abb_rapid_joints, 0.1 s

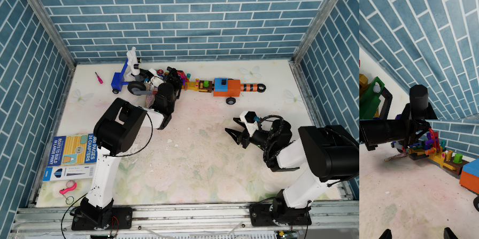R joints 2 99 14 67 -46 -14, 318 -172 80, 63 74 -22, 76 -65 0, 55. L joints -30 132 73 60 -23 -62, 553 54 134, 99 -13 0, -6 -46 89, 16. Camera -100 31 833, 51 0 -86, -2 -100 -1
T_ROB_R: MoveAbsJ [1.6,98.7,13.8,66.5,-46.3,-13.5], vmax, fine, tool0;
T_ROB_R: g_MoveTo 54.6;
T_ROB_L: MoveAbsJ [-30.5,132.4,73.1,59.9,-22.9,-62.3], vmax, fine, tool0;
T_ROB_L: g_MoveTo 16.0;

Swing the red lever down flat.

T_ROB_R: g_MoveTo 54.9;
T_ROB_L: MoveAbsJ [-31.0,132.0,73.2,58.8,-24.0,-62.2], vmax, fine, tool0;
T_ROB_L: g_MoveTo 0.2;
